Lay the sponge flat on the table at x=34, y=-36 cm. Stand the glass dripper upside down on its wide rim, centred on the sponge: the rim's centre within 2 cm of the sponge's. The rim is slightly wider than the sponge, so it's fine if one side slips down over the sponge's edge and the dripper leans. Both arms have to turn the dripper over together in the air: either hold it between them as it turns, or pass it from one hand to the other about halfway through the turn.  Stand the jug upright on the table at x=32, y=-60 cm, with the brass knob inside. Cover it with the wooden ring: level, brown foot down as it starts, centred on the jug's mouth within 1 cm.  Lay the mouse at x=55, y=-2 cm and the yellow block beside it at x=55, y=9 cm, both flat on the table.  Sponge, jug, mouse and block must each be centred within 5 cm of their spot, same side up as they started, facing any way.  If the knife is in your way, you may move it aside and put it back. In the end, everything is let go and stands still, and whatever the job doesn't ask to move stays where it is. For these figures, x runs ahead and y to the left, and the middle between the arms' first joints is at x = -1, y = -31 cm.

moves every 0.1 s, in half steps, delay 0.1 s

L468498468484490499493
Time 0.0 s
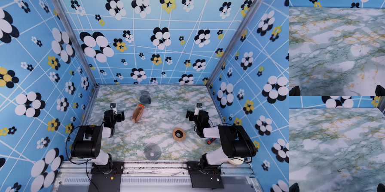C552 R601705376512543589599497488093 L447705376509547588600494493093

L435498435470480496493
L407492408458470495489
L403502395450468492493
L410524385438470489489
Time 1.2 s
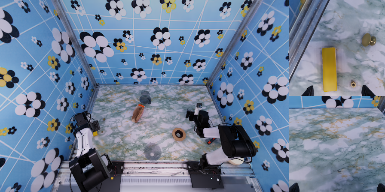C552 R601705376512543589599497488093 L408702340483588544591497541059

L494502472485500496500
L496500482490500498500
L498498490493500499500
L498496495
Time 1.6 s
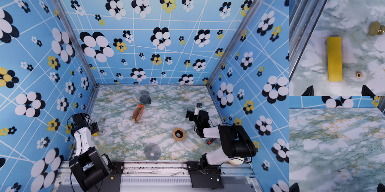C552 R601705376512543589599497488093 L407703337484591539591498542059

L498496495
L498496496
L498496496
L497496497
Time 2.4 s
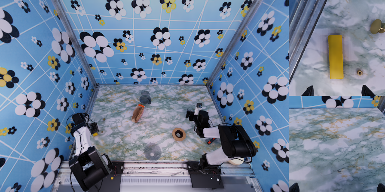C552 R601705376512543589599497488093 L407703336484591537591499542059

hold
hold
L486536526
L472572550502502499500
L470588554
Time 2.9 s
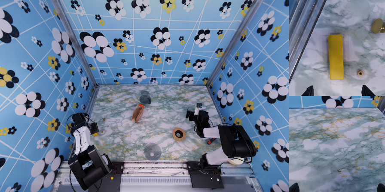C552 R601705376512543589599497488093 L406707338486593535591498542059

L476584548509502505500
L485552535512502508500
L490532527512502508500
L493520519511500506500
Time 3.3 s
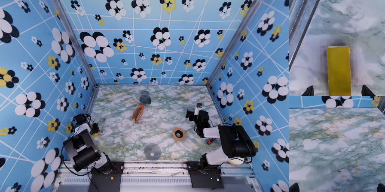C552 R601705376512543589599497488093 L403719342486593535591498542059

L499520512508500503500
L504518505
L508514503
L507510501
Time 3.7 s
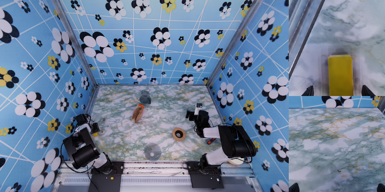C552 R601705376512543589599497488093 L401720344484591538591499542059

L509512500
L510512498
L510512498
L508510498
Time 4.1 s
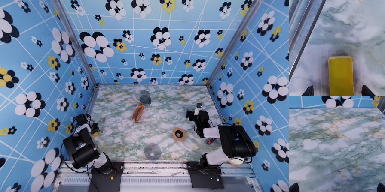C552 R601705376512543589599497488093 L402720343484591538591499542059

L504506500
L503502503
hold
hold
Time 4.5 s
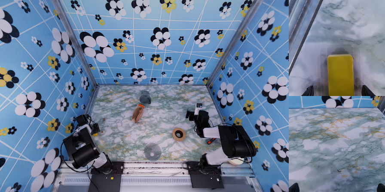C552 R601705376512543589599497488093 L402721343484591538591499542059

hold
hold
hold
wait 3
L499500498500500500460
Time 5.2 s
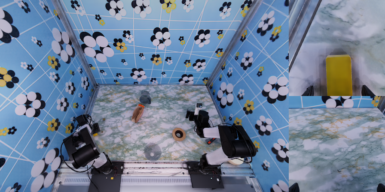C552 R601705376512543589599497488093 L402721344484591538591498542059

L499500498500500500460
L499500498500500500477
L499500498498500501489
L499500498498500501489
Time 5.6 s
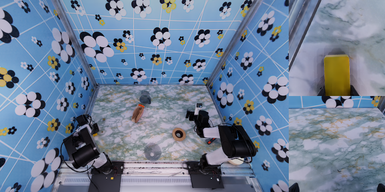C552 R601705376512543589599497488093 L402721344484591538591498542028

L499500498498500501489
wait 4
L500476500
L501452502
L503434516500502500490
L503420536
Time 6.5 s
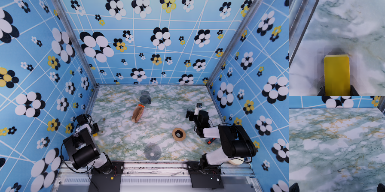C552 R601705376512543589599497488093 L403718344486592537591498541028

L505434550503502503490
L510452550
L513470562500500500490
L513480576497500499490
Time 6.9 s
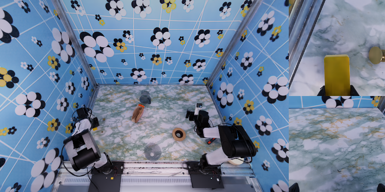C552 R601705376512543589599497488093 L405709353486591539593498538028

L516484603500502500490
L518482621503502501490
L521484633503502501490
L520486636503500501490
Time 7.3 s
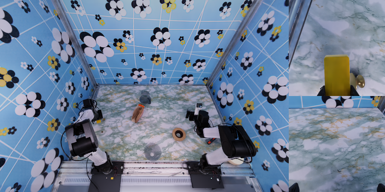C552 R601705376512543589599497488093 L410709371489592539595497532028

L518490626503500501490
L516492616503500501490
L514494603
L515496599501500502490
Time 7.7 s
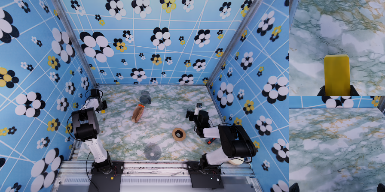C552 R601705376512543589599497488093 L414709392491591540596497529028

L515500590
L514502584500500500490
L512508578500500500490
L511510576500502500490
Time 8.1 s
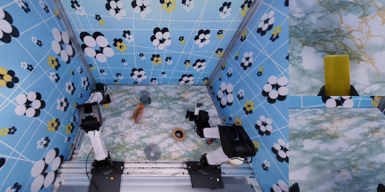C552 R601705376512543589599497488093 L417711407492591541596497527028

L513514576
L513516577498502501490
L511522557
L505528535
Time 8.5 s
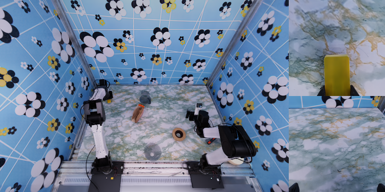C552 R601705376512543589599497488093 L420715420493591541597497524028

L500528509
L494522507
L493512510
L494510511
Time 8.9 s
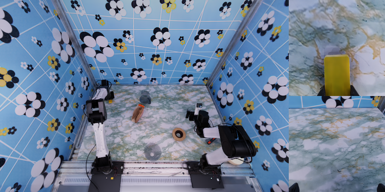C552 R601705376512543589599497488093 L421720420493592538597497524028

L494510511505498502490
L494512511
L495512509
L494510507
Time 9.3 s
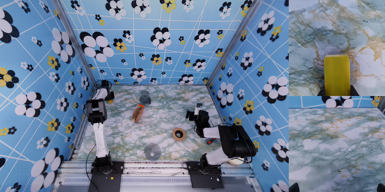C552 R601705376512543589599497488093 L421720420493592539597497524028

L494508507
L494508507
L494506507503498501527
L494506507503498501527
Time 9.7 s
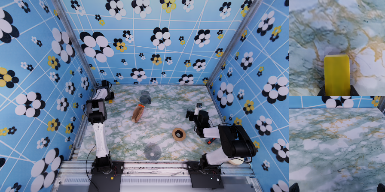C552 R601705376512543589599497488093 L421721421493592540597497524036

L494504505503498501518
L495504504
L498502501
hold
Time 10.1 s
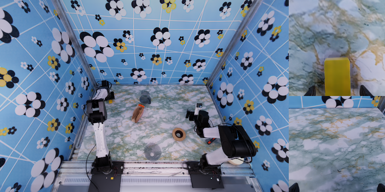C552 R601705376512543589599497488093 L420721421492591541597497525054

hold
hold
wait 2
R457492516497492499500 L500476500
R413484531494484501500 L500452500
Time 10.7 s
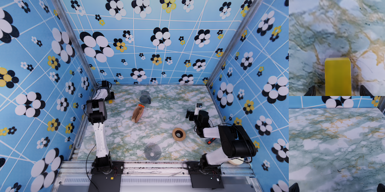C552 R600705376511544589599497489093 L420721421492591541597497525054

R380474546491478500500 L503428488
R377470552491480500500 L504404480
R385482546487484500500 L516384438503504501493
R387496541482486499500 L524360403505506502493
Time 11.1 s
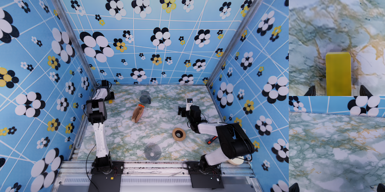C552 R577698384496545589600497506093 L421718418493593537597497525051

R388498538481484498500 L533348375507508501490
R387494541483484497500 L537346375510510502494
R385492542483484497500 L540362372508512503491
R382492541483484497500 L541380364503514503494
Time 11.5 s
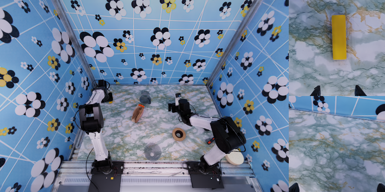C552 R557696392485550585598497519093 L425697397493591540597497524039

R382492541483482497500 L537400373501512502490
R381492539483482497500 L532414387498512501493
R381494537483480497500 L524436414498510501500
R377494534483478497500 L520456429496510500500
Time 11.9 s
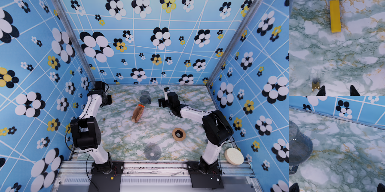C552 R537692401477554581596497529093 L430684381494590543598497520030

R376496532483476497500 L516472449496508500500
R378496532480476496500 L513478461496508500500
R396500523482478495500 L512480473498506501500
R413506516484480494500 L510480478500506500500
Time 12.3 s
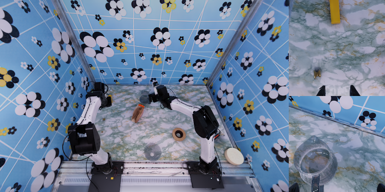C552 R517688409468557575592499540093 L431682376494591540598498520030

R442514502484486494500 L509480481500506500500
R456516500487488495500 L508480483503506501500
R472516495489492496500 L507478486503506501500
R478512495494494496500 L507478486503506501500
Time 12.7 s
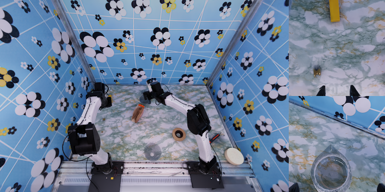C552 R509688411465562571589500545093 L431682375494592540598498519030

R482508495497494497500 L505480491
R485506496497494497500 L504488494
R486504498 L503496497
R488502499
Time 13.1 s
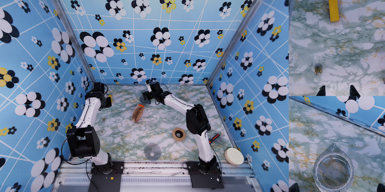C552 R509689410465563569589500546093 L432680374494591541598499517030

R488502499
R490504498 L499496503
R492502497 L499498503
R495502498 L499496503
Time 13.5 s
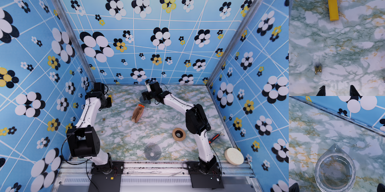C552 R508689410464564568588500547093 L432680374494591540599499517030

L499496503
L499496503
L499496503
L499496503
L499498503
L499496503
L501498502
L501498502
L501498502
hold
R491534515501502502500
R483570530503502503500
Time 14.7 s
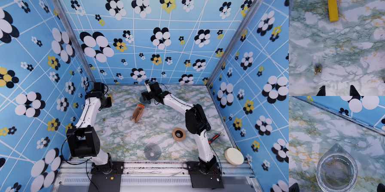C552 R507690410464564568588500547093 L432680374494591541599499517030

R474582545
R472576550
R476536548507502506500
R482498541510502508500
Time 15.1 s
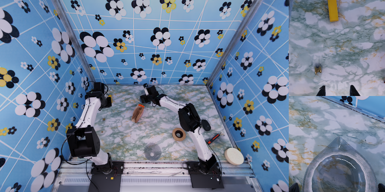C552 R503707415465567566588499547093 L432680374494591541599499517030

R489480534510502508500
R493480527508502507500
R498490521504502505500
R501500513
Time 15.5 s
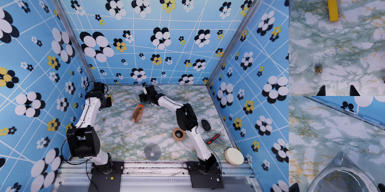C552 R501705419463563569588500548093 L432680374494591541599499517030

R506502508
R508502507
R508500507
R504500505
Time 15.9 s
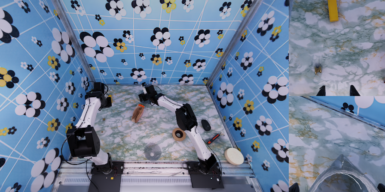C552 R500705419463563568588500548093 L432680374494591541599499517030

R502498504
R502500504
R502500504
R502498504
R502498504
R501496502
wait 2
